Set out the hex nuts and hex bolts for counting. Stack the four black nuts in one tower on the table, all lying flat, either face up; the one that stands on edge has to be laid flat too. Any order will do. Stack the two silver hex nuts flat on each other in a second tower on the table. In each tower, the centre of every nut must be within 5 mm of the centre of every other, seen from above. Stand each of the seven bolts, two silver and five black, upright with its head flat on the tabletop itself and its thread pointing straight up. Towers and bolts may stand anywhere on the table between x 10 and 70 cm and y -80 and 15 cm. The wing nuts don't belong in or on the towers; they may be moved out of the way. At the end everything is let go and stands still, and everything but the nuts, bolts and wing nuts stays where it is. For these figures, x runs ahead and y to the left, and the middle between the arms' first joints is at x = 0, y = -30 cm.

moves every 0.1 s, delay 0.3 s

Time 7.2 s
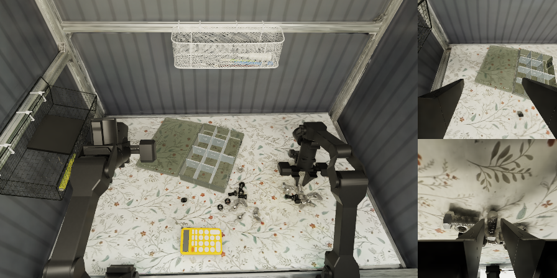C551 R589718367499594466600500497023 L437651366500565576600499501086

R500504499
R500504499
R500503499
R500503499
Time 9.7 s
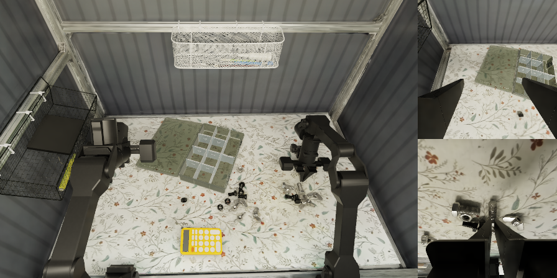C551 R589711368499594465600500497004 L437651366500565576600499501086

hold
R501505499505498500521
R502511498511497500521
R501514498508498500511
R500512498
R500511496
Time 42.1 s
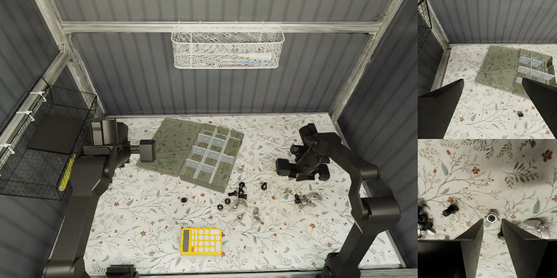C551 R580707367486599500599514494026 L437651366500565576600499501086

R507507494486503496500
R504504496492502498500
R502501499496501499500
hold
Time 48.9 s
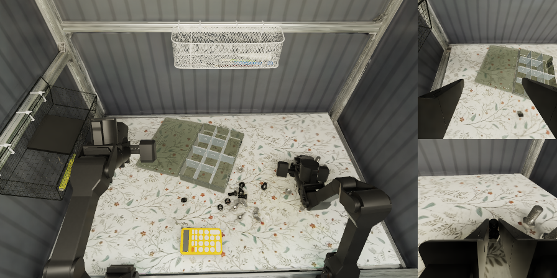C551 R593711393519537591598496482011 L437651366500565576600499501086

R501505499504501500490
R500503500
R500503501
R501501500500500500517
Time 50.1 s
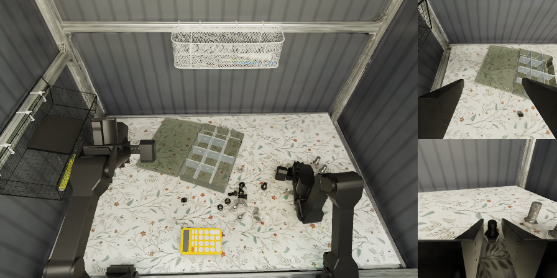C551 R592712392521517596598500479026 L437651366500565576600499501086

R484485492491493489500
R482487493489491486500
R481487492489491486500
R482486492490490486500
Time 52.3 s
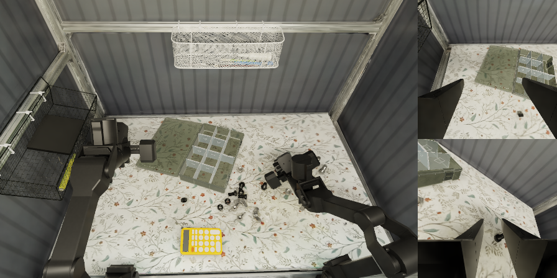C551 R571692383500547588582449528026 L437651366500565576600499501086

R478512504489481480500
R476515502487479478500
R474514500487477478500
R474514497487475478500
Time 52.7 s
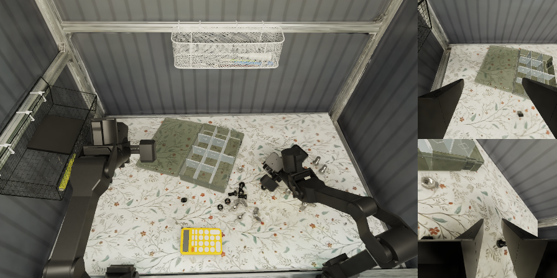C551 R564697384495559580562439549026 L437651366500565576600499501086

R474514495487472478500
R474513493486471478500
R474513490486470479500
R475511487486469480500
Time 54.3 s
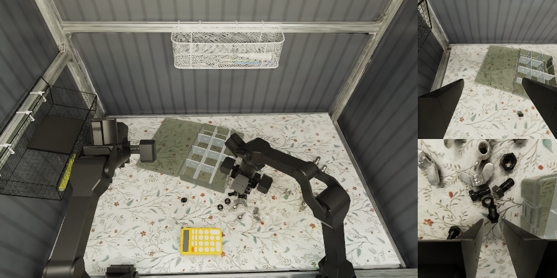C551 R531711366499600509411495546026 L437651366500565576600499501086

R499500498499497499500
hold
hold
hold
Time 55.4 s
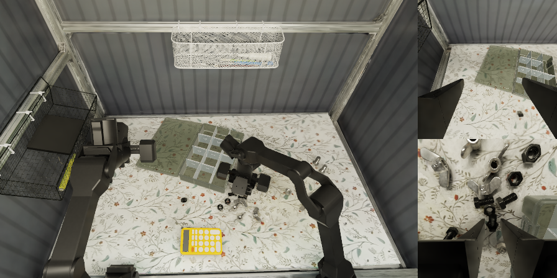C551 R529712364502600504406501534017 L437651366500565576600499501086

R501509500
R501508500
R500506500
R500504500
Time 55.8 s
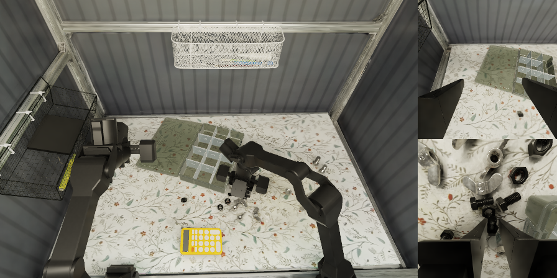C551 R529716364503600507406500533017 L437651366500565576600499501086

R500502500
R500501500500500500489
R500500500500500500489
R500500500500500500495
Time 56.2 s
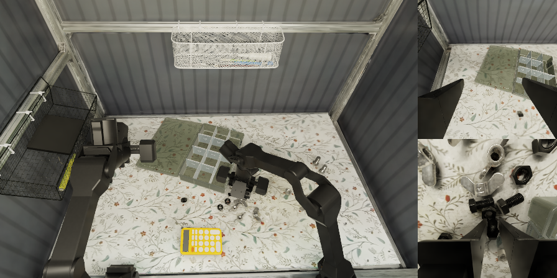C551 R529718364503600507406500533017 L437651366500565576600499501086

hold
hold
hold
R501498500
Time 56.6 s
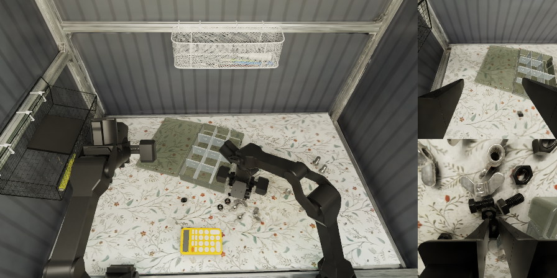C551 R529718364503600506406500533011 L437651366500565576600499501086

R500496500
R500492499
R500489499
R500484499
R499481500
R499487500
R500495500
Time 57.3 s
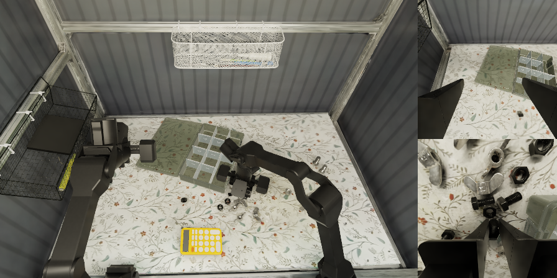C551 R529715364503600506406501533011 L437651366500565576600499501086

R500500500
hold
hold
hold
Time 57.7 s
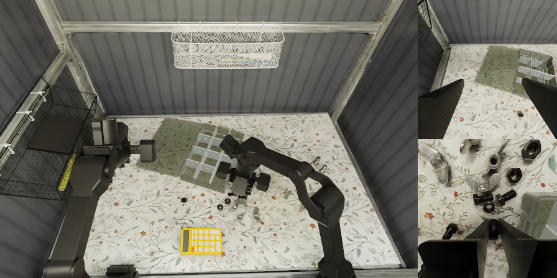C551 R529711364503600506406501533011 L437651366500565576600499501086

R504500503501507503490
R509499506503515506490
R512499508504519508490
R512500508504518509490
R512501507503518509490
R512500507503518509490
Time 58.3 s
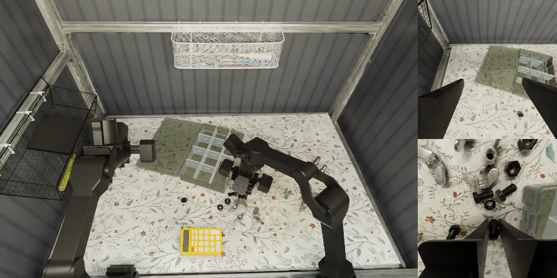C551 R531710366499600509411495545011 L437651366500565576600499501086

R512500508503518509490
R511500508503518509490
R512500508503518510490
R512500507503518510490
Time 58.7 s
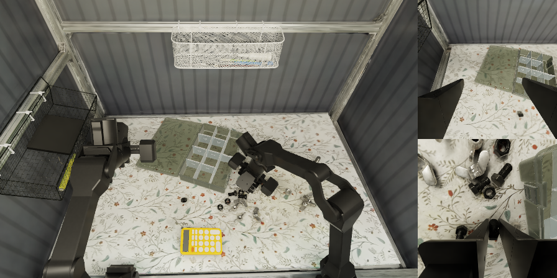C551 R536710369490598516426482565011 L437651366500565576600499501086

R512500507503518510490
R512499508503517510490
R512500507503517510490
R512500508503517510490
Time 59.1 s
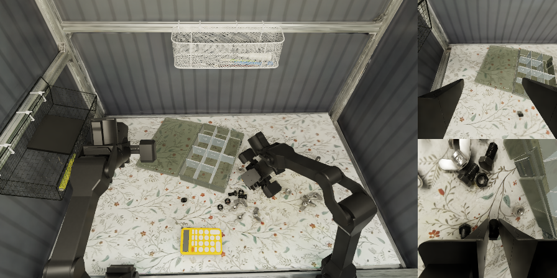C551 R541710372482596524448471580011 L437651366500565576600499501086

R511500508502517511490
R511500508502517512490
R512500508503517512490
R512499508503516512490
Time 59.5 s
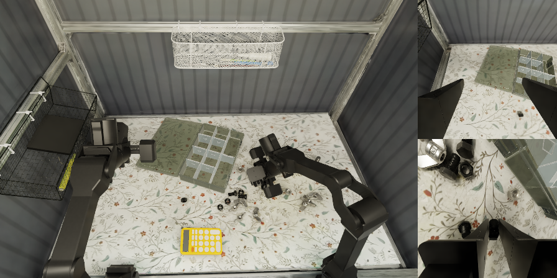C551 R546710376476591533473461588011 L437651366500565576600499501086

R512498508503516512490
R512499507502516512490
R512500508502516513490
R512500508502515513490
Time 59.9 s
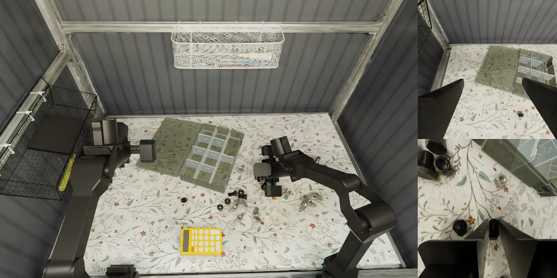C551 R551710379471586543501456590011 L437651366500565576600499501086

R512500507503515513490
R512500507503515514490
R512500508503514514490
R512500508502514514490
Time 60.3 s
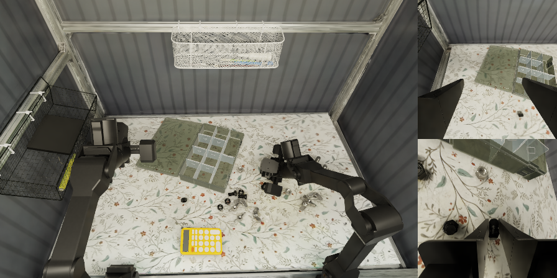C551 R556710382467578552528455585011 L437651366500565576600499501086

R512499508503513515490
R512500507503513515490
R512501507502513516490
R511502507502512516490
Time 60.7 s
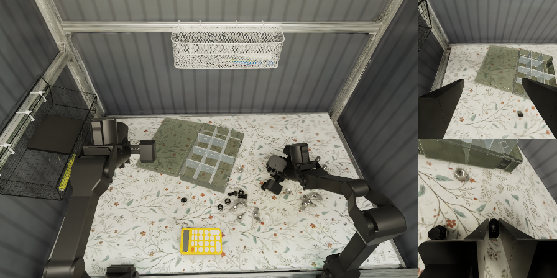C551 R561709386464569563553460575011 L437651366500565576600499501086

R510505506503511517490
R508507505503510517490
R504508502503509518490
R501509500502508518490
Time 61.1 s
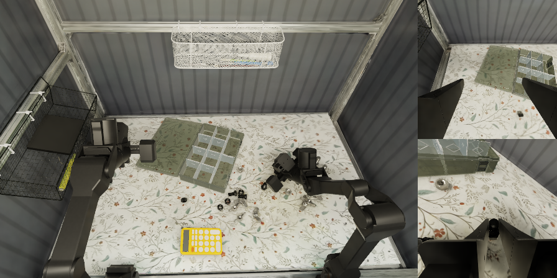C551 R566710389462558572573471562011 L437651366500565576600499501086

R499506499503506519490
R500502500503506520490
R500503500501503512490
R500504500500501504490
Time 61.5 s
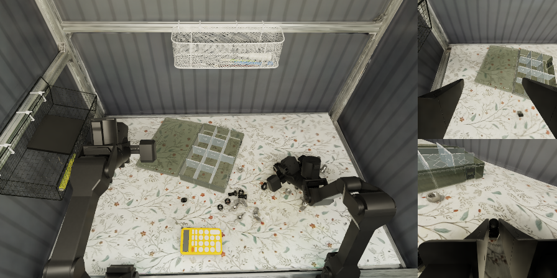C551 R567713390459545579585488551011 L437651366500565576600499501086

R499504500
R499503500
R500502500500500500517
R500501500500500500517
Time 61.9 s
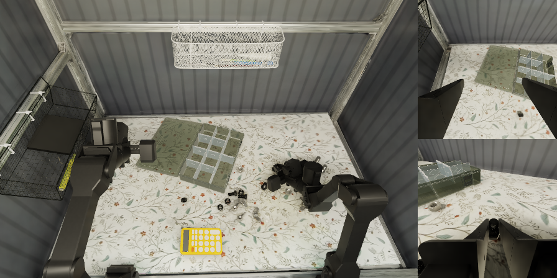C551 R567714390457538582588500547011 L437651366500565576600499501086

R500500500500500500516
R500499499
R501494497
R503490495
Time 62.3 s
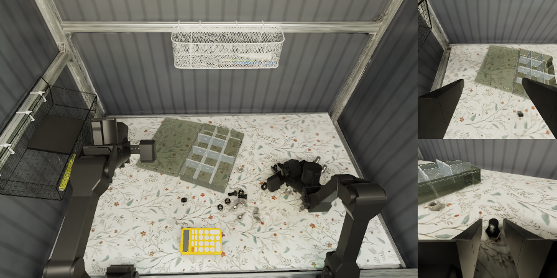C551 R567714390457538582588499547029 L437651366500565576600499501086

R505482492
R506477489
R497480488496496495500
R487485489492492490500
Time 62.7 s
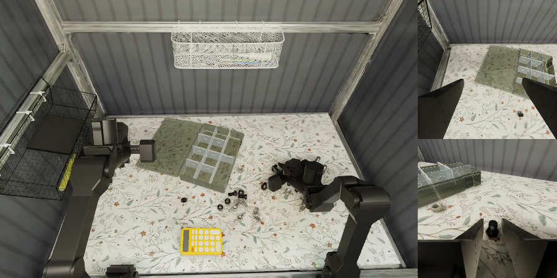C551 R568711389457538582588500547026 L437651366500565576600499501086

R482486490491490487500
R483486490491489487500
R483486490491489488500
R483486489491488488500
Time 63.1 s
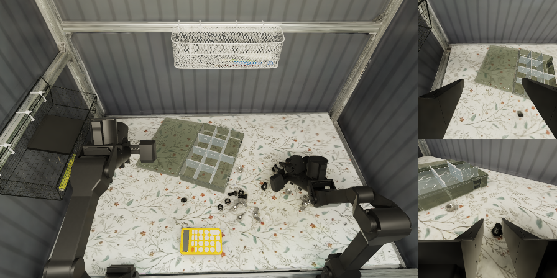C551 R566704384454547576585496553026 L437651366500565576600499501086

R483486489491487488500
R483485490491487489500
R490491494495492493500
R497497498499497498500
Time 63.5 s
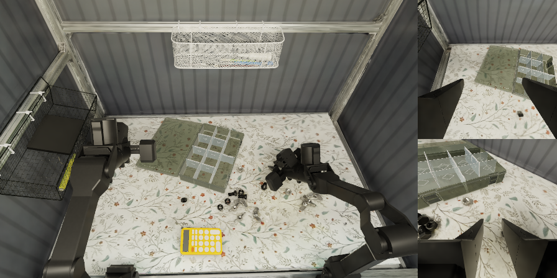C551 R558698380453564561574490567026 L437651366500565576600499501086

hold
hold
hold
hold
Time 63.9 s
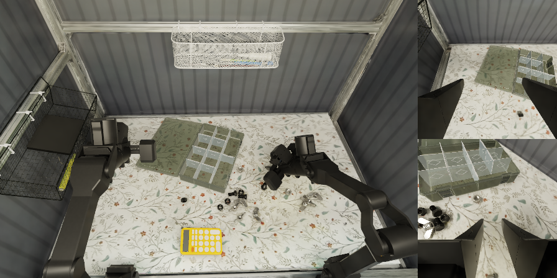C551 R555695378452571552566489575026 L437651366500565576600499501086

R495502499499497498500
R482508495496491494500
R466516490493482490500
R454522482490474486500
R450525475489469484500
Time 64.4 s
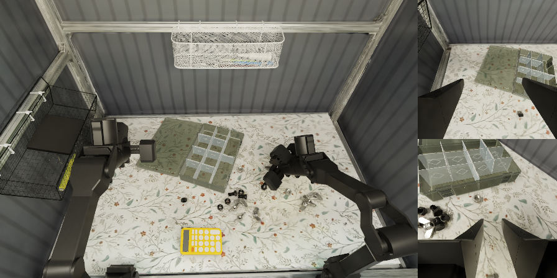C551 R553696378452572550563489577026 L437651366500565576600499501086

R451525470489467484500
R456522468490468486500
R466517471492474489500
R480510481495484493500
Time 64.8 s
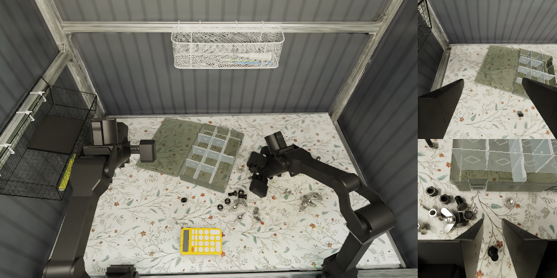C551 R535705370454586521530492595026 L437651366500565576600499501086

R493504493498494497500
hold
hold
hold
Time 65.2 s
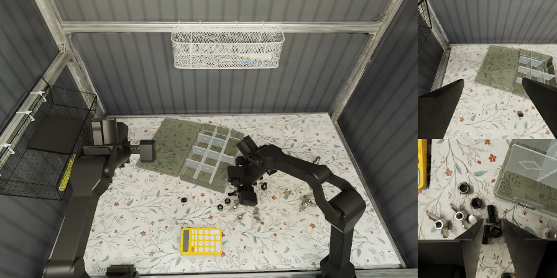C551 R524711360463593499498500600026 L437651366500565576600499501086

hold
R498505500500496502493
R496509500500493504493
R496512500500492504500
R496512501499493504506
R495511500499495502500
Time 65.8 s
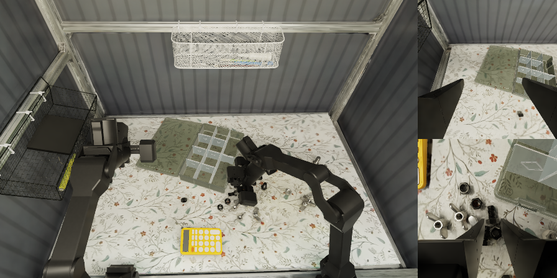C551 R523712360462592498495500600018 L437651366500565576600499501086

R495511500
R495509500
R497510499
R498509498
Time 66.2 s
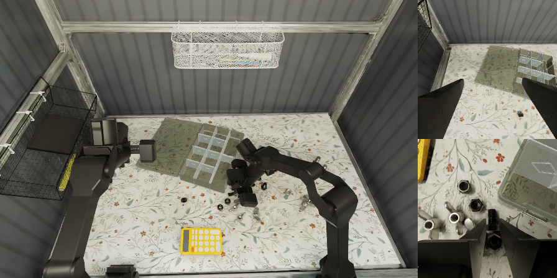C551 R521716360458590494487500599019 L437651366500565576600499501086

R499509498
R499504499
R500503500
R501504499500500500487
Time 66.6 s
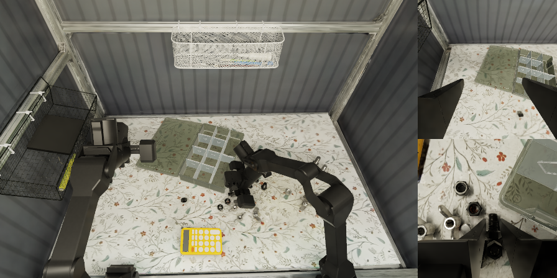C551 R520719360458590494486500599019 L437651366500565576600499501086

R501503499500501500487
R501503499500501499489
R501502499499500499491
R501503499499500499491
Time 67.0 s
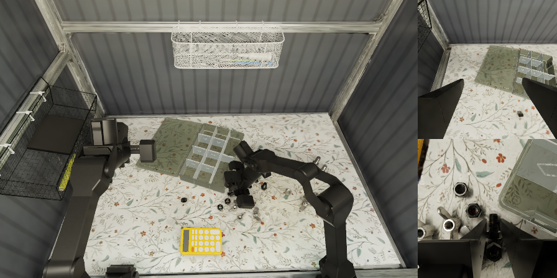C551 R519719360457590495486499599017 L437651366500565576600499501086

R501503499499500500491
R502500498
R502496499
R505489500
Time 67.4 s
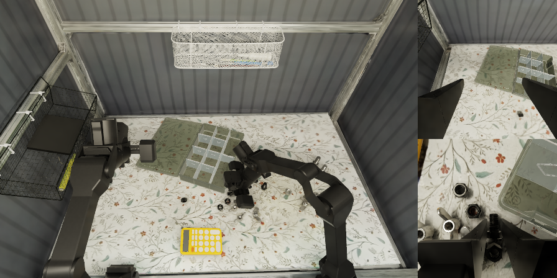C551 R519719360457590495487500599016 L437651366500565576600499501086

R506483500
R506474501
R506469500
R504479501
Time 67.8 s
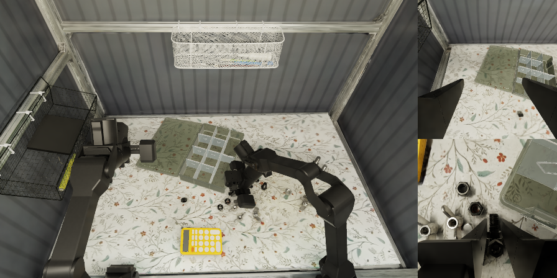C551 R520717360458591494487501599016 L437651366500565576600499501086

R501493500
hold
hold
hold
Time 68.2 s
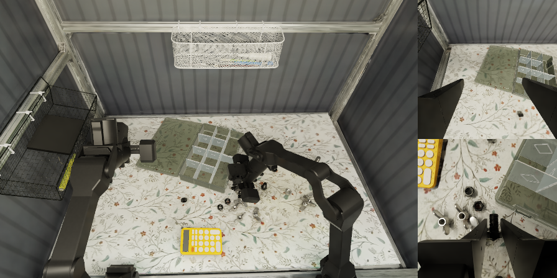C551 R522708360458590494487501599016 L437651366500565576600499501086

hold
R497485496
R494471491
R491472488501498500490
R491483486500497500490
R491496488
R492501489500499500490
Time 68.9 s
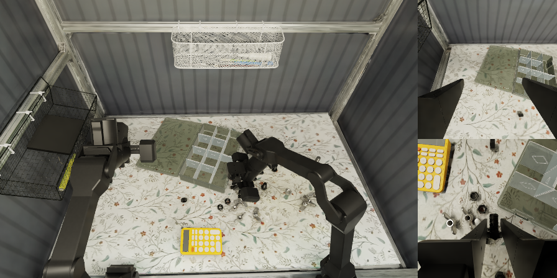C551 R521702358458590494486501599016 L437651366500565576600499501086

R493505489500501499490
R493506490501503499490
R493507490
R493508491
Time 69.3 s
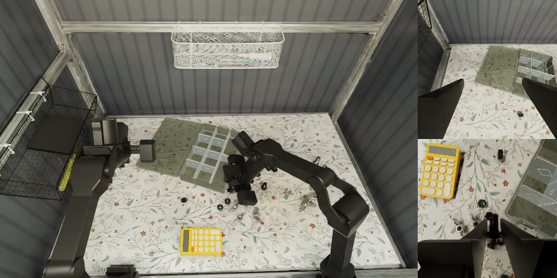C551 R517700353458591493484501599016 L437651366500565576600499501086

R493507491
R493508491
R493508491
R494508491
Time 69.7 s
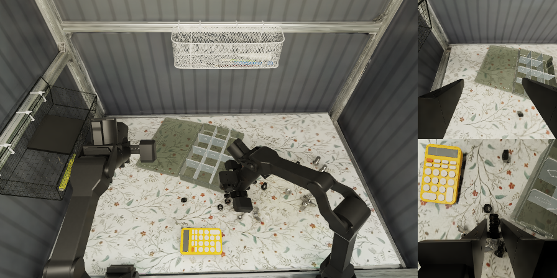C551 R514703349459591494486500599016 L437651366500565576600499501086

R493507491500501501490
R493508491
R493508491
R494508490
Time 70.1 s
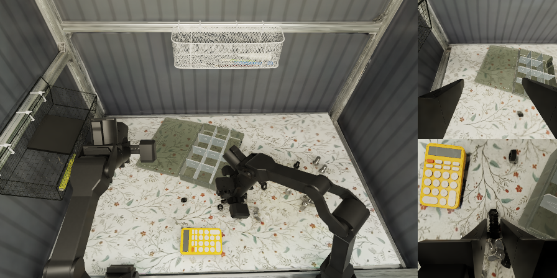C551 R512706346459591494486500599016 L437651366500565576600499501086

R494508491
R494509491499502500490
R493509492500501500490
R493509492500499500490
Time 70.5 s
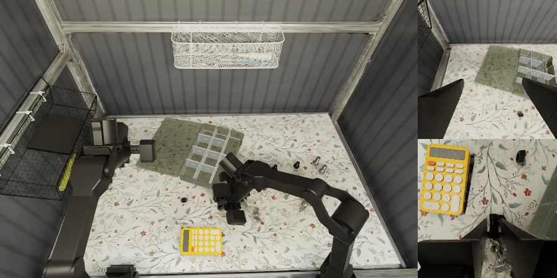C551 R509710342458591495487500599016 L437651366500565576600499501086

R494509491
R495510492500498500490
R496510494
R498511496
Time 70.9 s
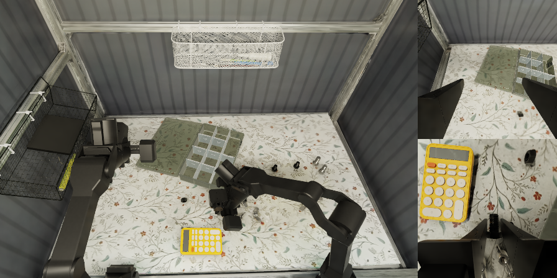C551 R506713338458591495487500599016 L437651366500565576600499501086

R499509498
R500507500500502500490
R500506501
R500505501
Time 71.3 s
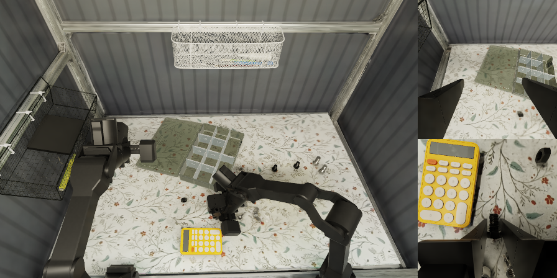C551 R505717336458591494485500599016 L437651366500565576600499501086

R500503500500500500514
R500502500500500500515
R500500500500500500513
hold
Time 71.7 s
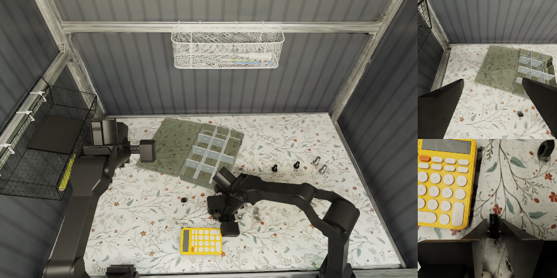C551 R505719336458591495488500599016 L437651366500565576600499501086

R502494499
R503488500
R504479501500500500510
R505474501500500500510
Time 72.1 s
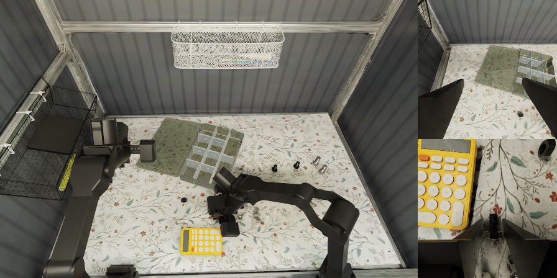C551 R505719336458591495488500599028 L437651366500565576600499501086

R502482501
R501494500
hold
hold
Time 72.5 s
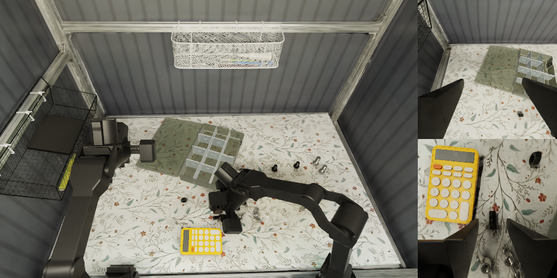C551 R506712337458591495488500599040 L437651366500565576600499501086

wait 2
R499500500500500499500
R498501501499500496500
R496502502499501492500
R495504503499502488500
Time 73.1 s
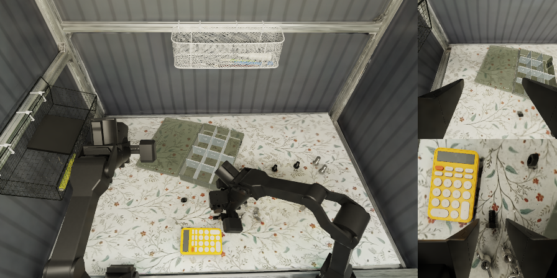C551 R506711337458591495488500599038 L437651366500565576600499501086

R494505503499502485500
R494505502499502482500
R494504501500501481500
R495503500502500480500
